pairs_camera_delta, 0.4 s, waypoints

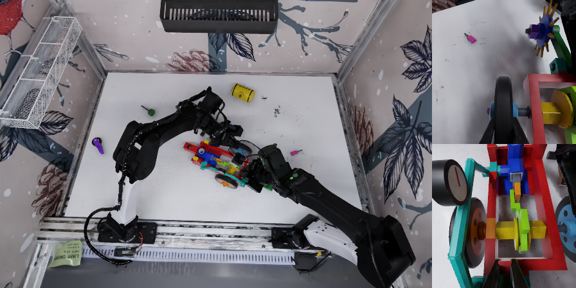R 96 105 866, -56 3 83, 45 -82 34, 12. L 76 3 918, 76 51 40, -41 85 -33, 16. Camera 908, -1 -45 -89

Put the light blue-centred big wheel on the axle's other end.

R: position x=-1 y=+1 z=-1 rotation rx=+0.8 ry=-0.9 rz=-1.4 grip=-12 | L: position x=-1 y=-6 z=-3 rotation rx=+2.8 ry=-0.6 rz=-0.7 grip=-16
